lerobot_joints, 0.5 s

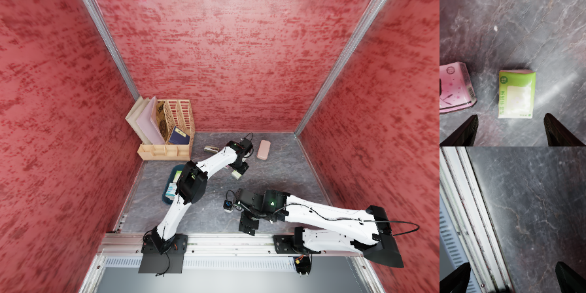R joints 69 77 59 -59 -2 -6, 91 -53 131, 5 22 -97, 97 -25 -1, 89. L joints -44 134 120 -60 -1 -4, 370 -55 75, 19 -16 -97, -65 -76 -1, 70. Camera -50 58 797, 63 -1 -77, 0 -100 1
{"right_j1.pos": 68.9, "right_j2.pos": 76.5, "right_j3.pos": 58.9, "right_j4.pos": -58.5, "right_j5.pos": -2.4, "right_j6.pos": -6.4, "right_grip.pos": 99, "left_j1.pos": -44.1, "left_j2.pos": 134.4, "left_j3.pos": 119.6, "left_j4.pos": -60.5, "left_j5.pos": -1.0, "left_j6.pos": -4.0, "left_grip.pos": 78}

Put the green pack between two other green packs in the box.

{"right_j1.pos": 68.9, "right_j2.pos": 76.5, "right_j3.pos": 58.9, "right_j4.pos": -58.4, "right_j5.pos": -2.4, "right_j6.pos": -6.4, "right_grip.pos": 100, "left_j1.pos": -44.8, "left_j2.pos": 136.9, "left_j3.pos": 121.2, "left_j4.pos": -59.7, "left_j5.pos": -0.6, "left_j6.pos": -2.9, "left_grip.pos": 80}
